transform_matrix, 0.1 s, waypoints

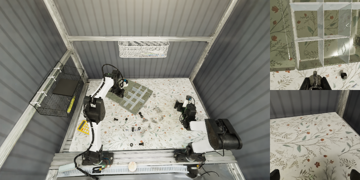R 368 -343 118, 93 -20 -29, -22 -98 -1, 94. L 428 161 139, 7 -28 -96, -64 -75 17, 18. Camera -118 68 880, 63 -2 -77, -3 -100 0
right matrix: 0.285 -0.216 0.934 0.368 -0.073 -0.976 -0.203 -0.343 0.956 -0.010 -0.294 0.118; gripper: 0.094
left matrix: 0.766 -0.639 0.070 0.428 -0.600 -0.750 -0.280 0.161 0.232 0.172 -0.958 0.139; gripper: 0.018

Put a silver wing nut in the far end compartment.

right matrix: 0.284 -0.216 0.934 0.368 -0.073 -0.976 -0.203 -0.343 0.956 -0.010 -0.293 0.118
left matrix: 0.769 -0.635 0.071 0.429 -0.596 -0.753 -0.278 0.156 0.230 0.172 -0.958 0.085; gripper: 0.001
